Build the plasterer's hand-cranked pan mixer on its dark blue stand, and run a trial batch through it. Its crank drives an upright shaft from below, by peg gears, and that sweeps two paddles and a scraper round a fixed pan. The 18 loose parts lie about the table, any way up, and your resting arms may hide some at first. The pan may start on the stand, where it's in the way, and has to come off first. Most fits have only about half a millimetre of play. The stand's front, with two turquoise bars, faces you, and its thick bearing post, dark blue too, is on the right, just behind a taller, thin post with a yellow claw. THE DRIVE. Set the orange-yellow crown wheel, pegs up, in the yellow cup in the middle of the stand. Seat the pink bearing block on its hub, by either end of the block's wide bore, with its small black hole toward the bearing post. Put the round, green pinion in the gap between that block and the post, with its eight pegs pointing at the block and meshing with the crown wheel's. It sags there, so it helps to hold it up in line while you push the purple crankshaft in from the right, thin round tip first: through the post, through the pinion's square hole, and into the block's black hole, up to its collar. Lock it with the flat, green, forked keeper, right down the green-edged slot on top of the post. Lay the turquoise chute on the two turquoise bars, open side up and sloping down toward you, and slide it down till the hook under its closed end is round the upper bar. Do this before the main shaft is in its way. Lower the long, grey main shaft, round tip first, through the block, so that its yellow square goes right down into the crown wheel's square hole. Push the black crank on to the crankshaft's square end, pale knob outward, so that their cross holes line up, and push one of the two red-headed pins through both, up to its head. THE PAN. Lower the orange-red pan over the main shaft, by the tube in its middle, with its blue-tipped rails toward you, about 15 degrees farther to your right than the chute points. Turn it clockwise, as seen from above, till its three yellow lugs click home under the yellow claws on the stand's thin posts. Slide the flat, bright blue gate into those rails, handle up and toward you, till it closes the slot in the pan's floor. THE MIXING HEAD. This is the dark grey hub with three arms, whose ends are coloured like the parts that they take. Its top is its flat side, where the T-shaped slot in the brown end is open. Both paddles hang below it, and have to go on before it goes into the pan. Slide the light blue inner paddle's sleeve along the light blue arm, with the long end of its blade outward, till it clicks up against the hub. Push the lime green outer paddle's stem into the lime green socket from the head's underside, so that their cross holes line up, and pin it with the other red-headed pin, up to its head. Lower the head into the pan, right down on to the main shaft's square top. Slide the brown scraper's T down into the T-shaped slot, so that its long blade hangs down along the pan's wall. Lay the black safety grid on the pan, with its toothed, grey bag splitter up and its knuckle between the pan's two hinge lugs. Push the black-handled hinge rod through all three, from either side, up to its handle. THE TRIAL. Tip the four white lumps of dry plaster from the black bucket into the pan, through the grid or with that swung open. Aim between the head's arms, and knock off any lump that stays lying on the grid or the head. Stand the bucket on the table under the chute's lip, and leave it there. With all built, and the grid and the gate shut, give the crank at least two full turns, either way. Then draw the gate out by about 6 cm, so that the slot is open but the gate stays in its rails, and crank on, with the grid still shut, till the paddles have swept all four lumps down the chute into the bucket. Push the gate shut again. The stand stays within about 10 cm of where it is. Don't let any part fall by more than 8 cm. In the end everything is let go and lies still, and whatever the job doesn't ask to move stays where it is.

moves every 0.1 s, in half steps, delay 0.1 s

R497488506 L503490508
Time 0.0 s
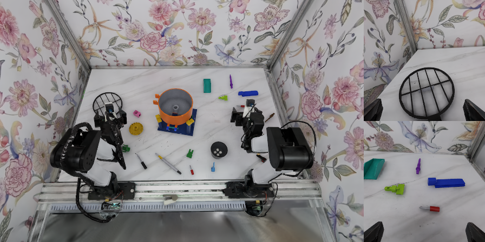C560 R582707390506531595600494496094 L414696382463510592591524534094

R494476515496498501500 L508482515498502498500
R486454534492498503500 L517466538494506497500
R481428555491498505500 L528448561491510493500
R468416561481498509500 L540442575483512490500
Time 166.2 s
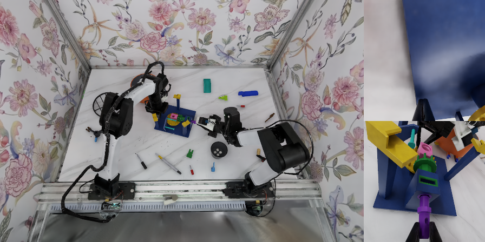C560 R525712371423545545528461588011 L473724386506599489594491468000

L516502528517494494500
L513496522515496494500
L513492519512496496500
L511492519512496496500
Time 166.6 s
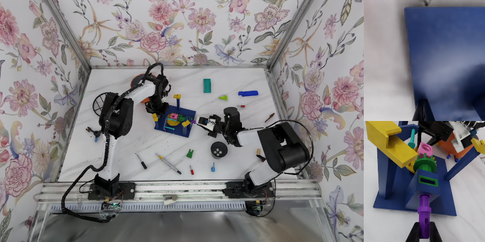C560 R525712371423545545528461588011 L474725388508599492595490469000

L510492517510496497500
L511492519510496497500
L510492517510496497500
L508492517510496497500
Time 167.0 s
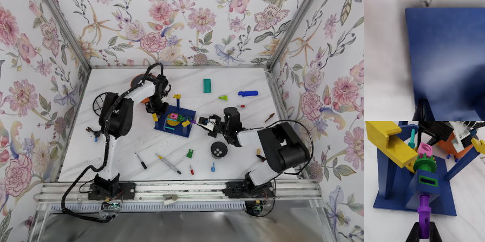C560 R525712371423545545528461588011 L474725388508599493595490470000

L506492513508498497500
L505492507
L503492504
L502492500
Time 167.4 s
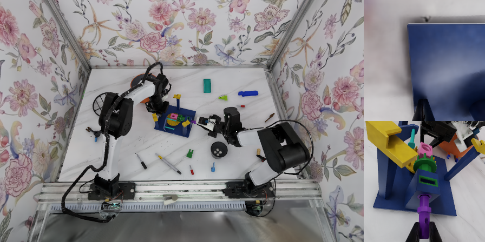C560 R525712371423545545528461588011 L475725390509599496595490471000

L500492498
L499492496
L499494496
L499494496
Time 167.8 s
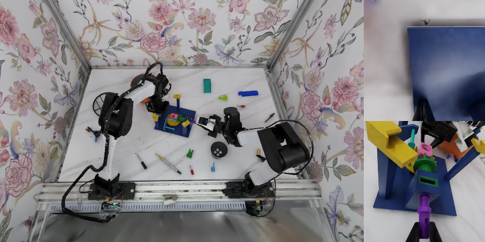C560 R525712371423545545528461588011 L475725390510599497595490471000

L499496496
L499498496
hold
hold
hold
L500502498
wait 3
L500514500
L500518500
L500520500
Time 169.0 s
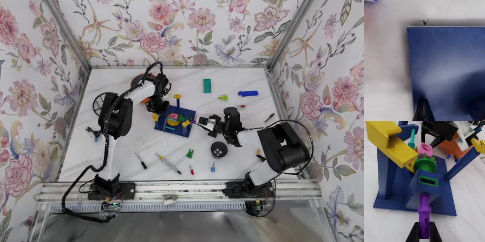C560 R525712371423545545528461588011 L475725390510599497595490471000

L500520500
L501522504
L501524504
L501528504
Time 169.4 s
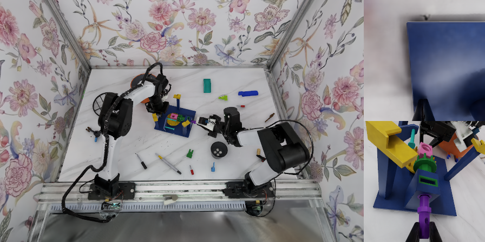C560 R525712371423545545528461588011 L475725389510599497595490471000

L501530504
L501530504
L501536504
L501540504
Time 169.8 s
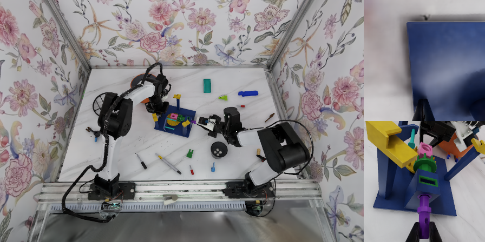C560 R525712371423545545528461588011 L475725389510599497595490471000

L501546504
L501550504
L501554504
L501556504
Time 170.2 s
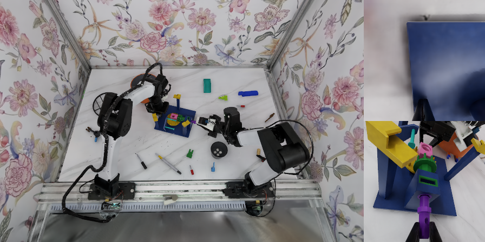C560 R525712371423545545528461588011 L475725389510599498595490471000

L501560504
L501564504
L501568504
L501570504
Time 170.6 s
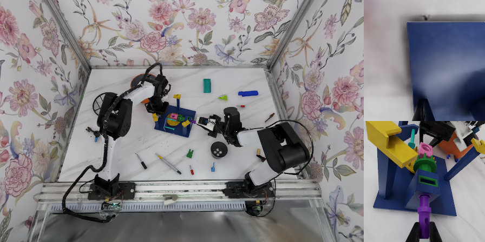C560 R525712371423545545528461588011 L475725389510599498595490471000

L501572504
R494500501 L501574504
R488500504 L501574504
R489500506 L501574504
R485500508 L501574504
